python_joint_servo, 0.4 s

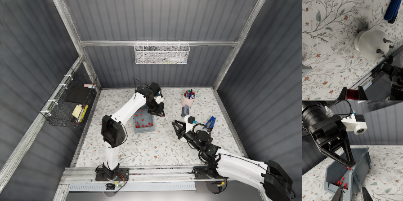R joints 47 48 14 34 9 18, 235 -85 218, 78 63 -2, 59 -74 -31, 24. L joints -36 113 114 -74 29 -24, 302 -12 205, -10 -54 -84, -26 -80 54, 18. Camera -139 62 887, 64 0 -77, -2 -100 -1
right.servo_j([0.813, 0.836, 0.236, 0.597, 0.157, 0.306])
right.gripper.move(0.024)
left.servo_j([-0.623, 1.980, 1.982, -1.293, 0.511, -0.411])
left.gripper.move(0.018)

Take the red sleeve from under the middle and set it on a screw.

right.servo_j([0.837, 0.924, 0.262, 0.730, 0.171, 0.305])
right.gripper.move(0.023)
left.servo_j([-0.659, 1.947, 2.035, -1.274, 0.608, -0.443])
left.gripper.move(0.014)
